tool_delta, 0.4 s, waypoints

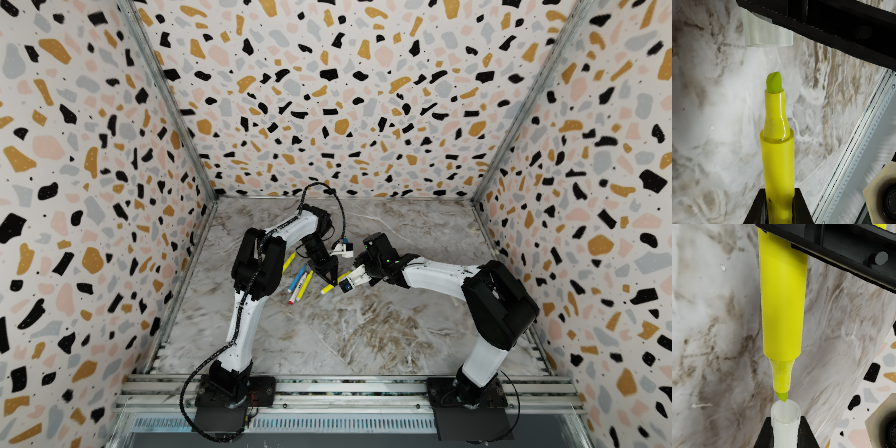R 82 796 487, -41 77 50, -50 -64 58, 14. L 1 798 429, 42 76 -49, 49 -65 -59, 14. Camera 875, 1 77 64, 100 -1 0

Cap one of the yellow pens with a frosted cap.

R515496500501500501486 L500500500501500500486
